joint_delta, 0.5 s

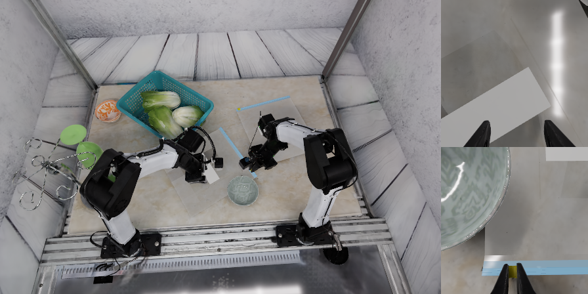R joints 16 108 63 -53 -29 -104, 258 -150 31, -24 42 -88, 88 47 -1, 10. L joints -37 105 58 -29 21 52, 247 45 20, -4 -40 -91, -100 2 3, 51. Camera -96 2 912, 46 -3 -89, -6 -100 0

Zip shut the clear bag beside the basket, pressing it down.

R498458442511550459490 L502516481487474501499
